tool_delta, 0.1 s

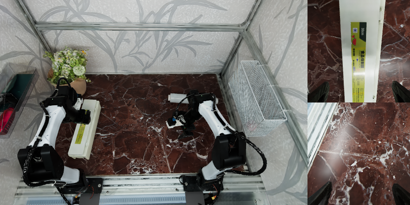R 138 837 378, -52 83 -18, -34 -1 94, 94. L -365 837 423, 0 98 20, 100 0 -2, 94. Camera 991, 2 84 54, 100 -3 0

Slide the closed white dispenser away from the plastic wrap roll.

done
